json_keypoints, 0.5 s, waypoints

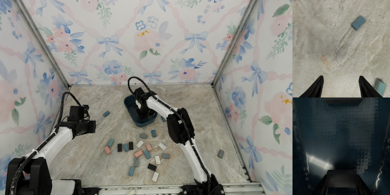R 440 -20 27, 15 9 -98, 45 -89 -2, 44. L 332 294 104, 50 0 -86, -1 -100 0, 56. Camera -113 -22 907, 63 -2 -78, -2 -100 0
{"right": {"points": [422.9, -31.3, 145.3, 426.1, 8.6, 27.7, 454.8, -48.7, 26.5]}, "left": {"points": [271.7, 294.0, 207.9, 331.7, 255.8, 104.0, 332.4, 331.8, 104.3]}}

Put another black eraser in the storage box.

{"right": {"points": [423.2, -30.7, 142.6, 429.7, 3.0, 24.6, 452.8, -44.2, 24.1]}, "left": {"points": [271.8, 293.9, 208.0, 331.8, 255.5, 104.0, 332.4, 332.2, 104.4]}}
